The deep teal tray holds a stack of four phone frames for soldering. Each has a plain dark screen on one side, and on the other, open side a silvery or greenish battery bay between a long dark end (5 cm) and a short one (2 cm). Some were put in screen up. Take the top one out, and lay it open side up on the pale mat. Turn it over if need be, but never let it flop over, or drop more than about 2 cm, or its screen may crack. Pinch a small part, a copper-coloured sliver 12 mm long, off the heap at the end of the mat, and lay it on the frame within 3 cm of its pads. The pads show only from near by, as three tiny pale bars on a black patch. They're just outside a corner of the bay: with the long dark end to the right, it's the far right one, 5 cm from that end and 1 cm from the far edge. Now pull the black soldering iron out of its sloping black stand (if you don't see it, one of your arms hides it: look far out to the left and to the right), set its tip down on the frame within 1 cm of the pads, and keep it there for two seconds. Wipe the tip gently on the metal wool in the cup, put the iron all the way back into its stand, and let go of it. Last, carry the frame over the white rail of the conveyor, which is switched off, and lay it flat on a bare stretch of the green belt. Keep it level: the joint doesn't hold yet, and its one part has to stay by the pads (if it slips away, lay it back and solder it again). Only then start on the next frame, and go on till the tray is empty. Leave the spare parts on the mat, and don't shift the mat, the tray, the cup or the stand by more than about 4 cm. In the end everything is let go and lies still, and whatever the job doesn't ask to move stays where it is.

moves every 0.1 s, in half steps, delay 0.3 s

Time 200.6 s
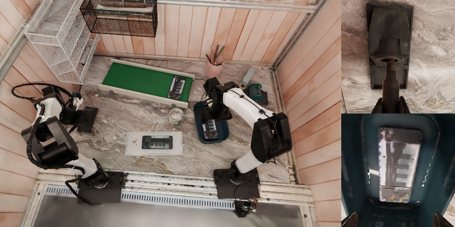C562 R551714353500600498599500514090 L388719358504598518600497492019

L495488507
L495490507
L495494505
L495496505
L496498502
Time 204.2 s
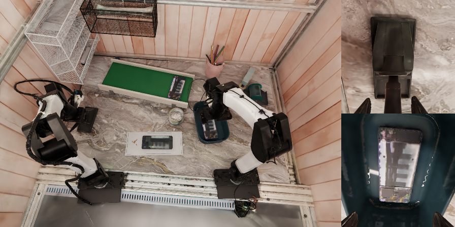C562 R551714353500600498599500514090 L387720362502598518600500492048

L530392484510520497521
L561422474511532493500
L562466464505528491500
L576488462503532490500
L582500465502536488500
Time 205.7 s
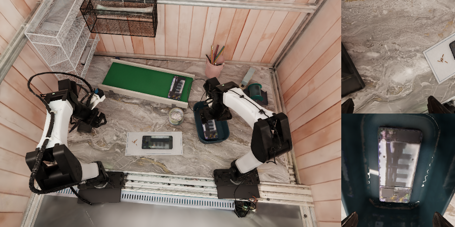C562 R551714353500600498599500514090 L419701353522595521586492450087

L574496483513532490500
L576496482515534488500
L571498485513530490500
L573498485513530488500
L577496486515532488500
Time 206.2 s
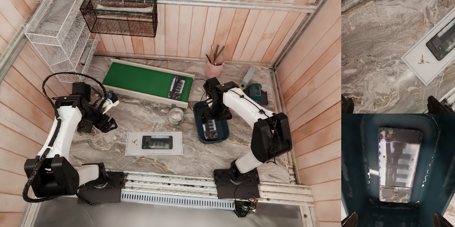C562 R551714353500600498599500514090 L433700350531593521574491433087

L571496487513528488500
L573494487513530488500
L577494486514530486500
L571496487513528488500
L575500485512530486500
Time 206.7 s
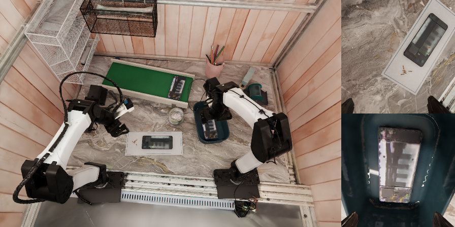C562 R551714353500600498599500514090 L449700346540590518556492417087

L579500486514532486500
L567502490512528486500
L569512489512530486500
L573522491514534484500
L558520493511530489500
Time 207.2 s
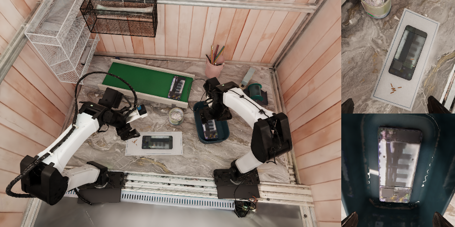C562 R551714353500600498599500514090 L464700342548587514535495407087

L554534493512532486500
L550546496514534486500
L541546493513530488500
L540548495511528489500
L535540504513522488500
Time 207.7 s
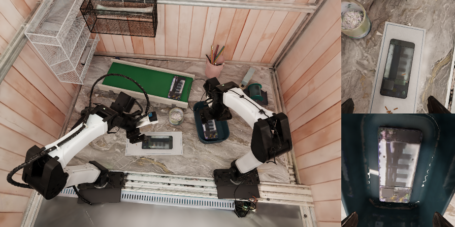C562 R551714353500600498599500514090 L475705339554584508518497402087

L532542502511520489500
L526536499511516491500
L522528501509512491500
L518522502507510491500
L516520500505508493500
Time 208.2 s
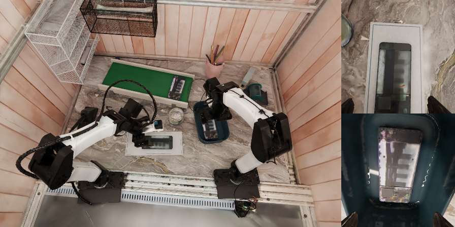C562 R551714353500600498599500514090 L481716337557582502505499400087

L514520496505508493500
L511518495503506496500
L509518495503506496500
L508518497501504496500
L505516495
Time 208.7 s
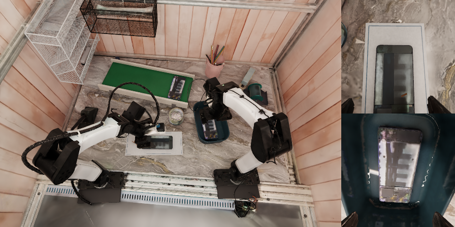C562 R551714353500600498599500514090 L483720337558582501502500400087

L505510495
L505504495
L504504498
L501504496
L501504496
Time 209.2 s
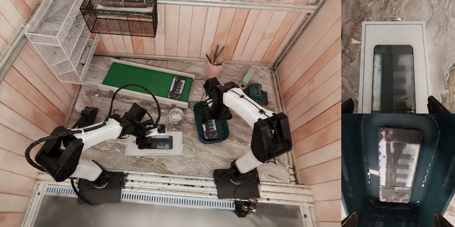C562 R551714353500600498599500514090 L484723336558581501501501400087

L501502496
hold
hold
hold
hold
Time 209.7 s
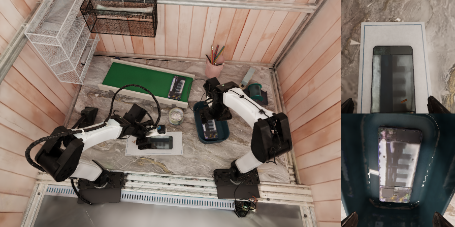C562 R551714353500600498599500514090 L484723336559581501500501400087

hold
L502514504502500500500
L507526507504498498500
L507524505
L509522505
L509516509
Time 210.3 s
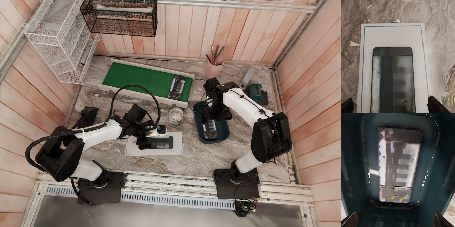C562 R551714353500600498599500514090 L484724336560580501500501400087

L509518509
L505514505
L504512503500496500500
L502512504
L502518502
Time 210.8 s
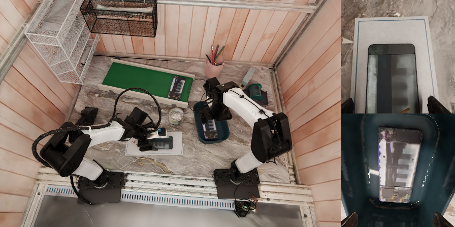C562 R551714353500600498599500514090 L485729336560580501499502400087

L500520500499496504500
L500514502
L500508504
L499504506
L499504504
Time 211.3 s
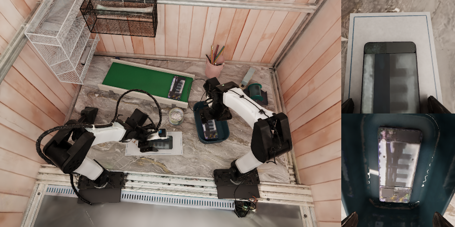C562 R551714353500600498599500514090 L485732335560580501499502400087

L498504502
L496504502
L497504504
L497504504
L497504504
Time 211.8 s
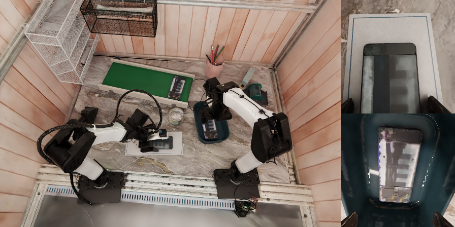C562 R551714353500600498599500514090 L486732335560580501500502400087

hold
hold
hold
hold
hold
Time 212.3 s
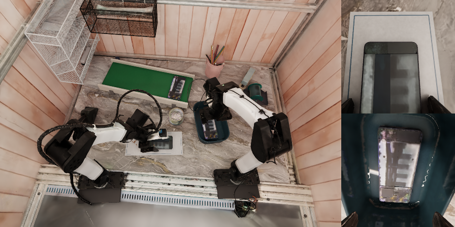C562 R551714353500600498599500514090 L486732336560580502501501400087

L498502502500500500470
L498502502500500500470
L498502502500500500484
L498502500500500502489
L500502500500502502489
L498502500500500502488
hold
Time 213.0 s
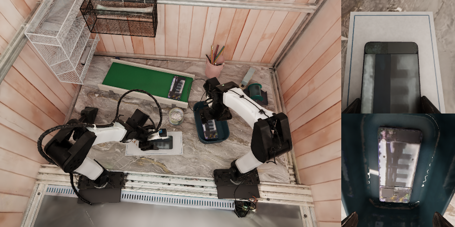C562 R551714353500600498599500514090 L486732336560580502501501400070

hold
L505484505502502500490
L512468513504502498490
L508434513502498498490
L505402511502494498490
L513368525505486491490
L521344536510478485490
L521370558506466485490
L515406571500458486490
L511442553497466488490
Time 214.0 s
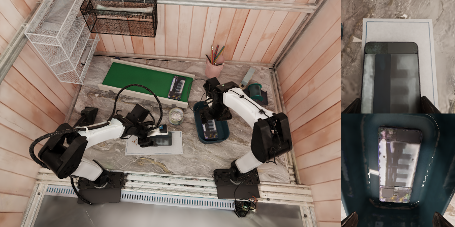C562 R551714353500600498599500514090 L485723339556583505505503400070

L506454564497462490490
L509454575499458488490
L515448571502466486490
L517444585506462485490
L520442594506458483490
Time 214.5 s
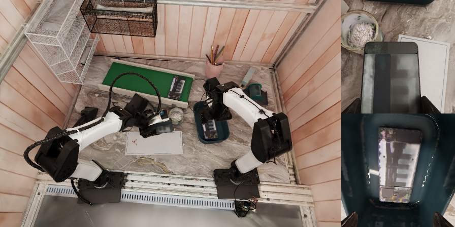C562 R551714353500600498599500514090 L485713349553583517525504403070

L521442584508464483490
L517440591508462483490
L518438596510458485490
L519440584510464485490
L515442591510460485490
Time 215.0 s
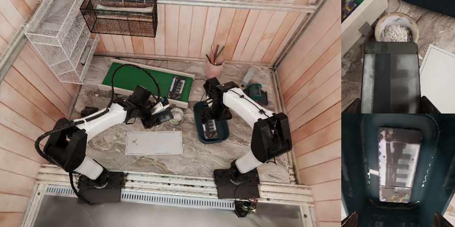C562 R551714353500600498599500514090 L485712362547584527546502411070

L512442593508458485490
L513442585510464485490
L511440589510462485490
L511440591508458485490
L512440581510464485490
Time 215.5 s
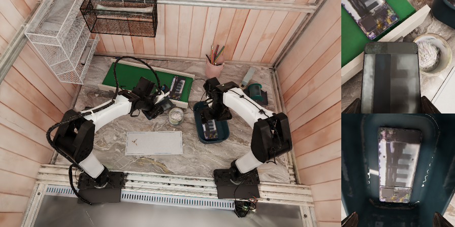C562 R551714353500600498599500514090 L485711376539585536564503424070

L511440587510462487490
L507440590508458487490
L510442581510464487490
L507442586510462487490
L501442587509458489490
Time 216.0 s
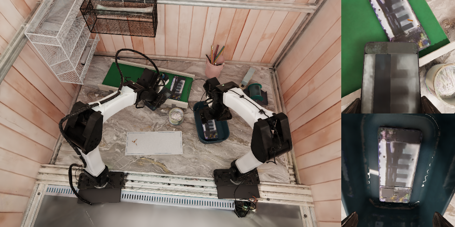C562 R551714353500600498599500514090 L485709390530585544579504438070

L504442578509464489490
L505440584512462486490
L502440580512462486490
L504440582512464486490
L503456572513470488490
